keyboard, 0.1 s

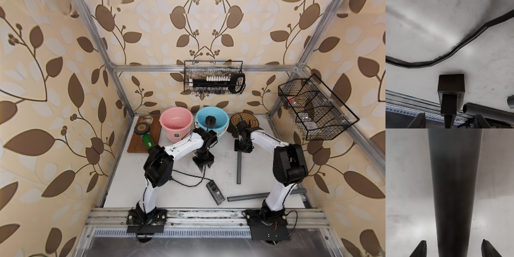R 301 826 492, 5 98 17, 98 -2 -18, 50. L 64 780 349, 15 95 -28, 87 1 49, 46. Camera 888, 0 77 63, 100 1 0

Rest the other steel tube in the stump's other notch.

R> d3 r15 s5 e2
